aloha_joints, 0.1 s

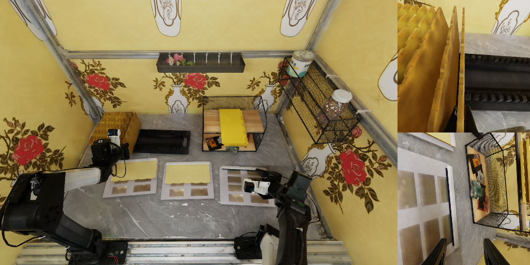R joints -33 44 21 -25 -44 -105, 241 -324 120, 78 31 -54, 60 -14 78, 43. L joints -1 94 38 29 6 -3, 437 282 97, 87 -12 -48, -8 -99 9, 4. Camera -76 -70 799, 64 -1 -77, -3 -100 -1
[-0.019, 1.644, 0.656, 0.499, 0.106, -0.060, 0.05, -0.570, 0.760, 0.369, -0.430, -0.759, -1.838, 0.49]

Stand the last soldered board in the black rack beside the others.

[-0.002, 1.659, 0.653, 0.521, 0.147, -0.097, 0.20, -0.570, 0.760, 0.369, -0.430, -0.759, -1.838, 0.50]
